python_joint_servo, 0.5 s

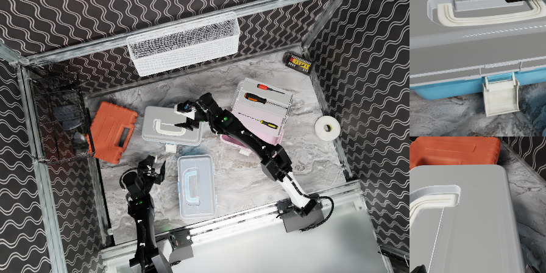R joints 31 144 122 -10 -35 -17, 515 122 136, 29 85 -44, 94 -35 -5, 75. L joints 8 80 32 6 33 25, 353 263 103, 70 -44 -56, -53 -85 1, 66. Camera 212 85 1246, 17 -4 -98, -26 -97 0
right.servo_j([0.546, 2.505, 2.128, -0.181, -0.616, -0.296])
right.gripper.move(0.075)
left.servo_j([0.134, 1.392, 0.561, 0.099, 0.569, 0.434])
left.gripper.move(0.066)

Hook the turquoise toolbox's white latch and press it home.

right.servo_j([0.600, 2.443, 1.975, -0.054, -0.422, -0.139])
right.gripper.move(0.068)
